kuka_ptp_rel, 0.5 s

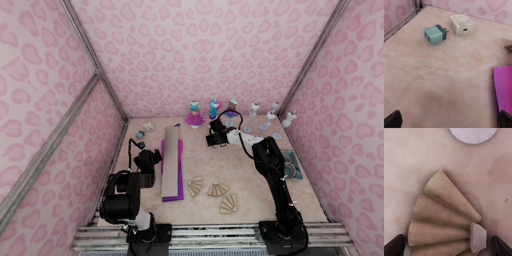R joints 29 135 104 -30 8 14, 504 -49 18, 48 11 -87, 23 -97 1, 84. L joints 2 90 24 38 -13 -11, 385 358 74, 84 26 -47, 34 -94 8, 93. Camera -105 90 878, 64 1 -77, -2 -100 -2

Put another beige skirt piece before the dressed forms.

R: PTP_REL {A1 7.56, A2 -7.65, A3 -4.94, A4 -8.56, A5 4.67, A6 14.01}
R: GRIP(83.7)
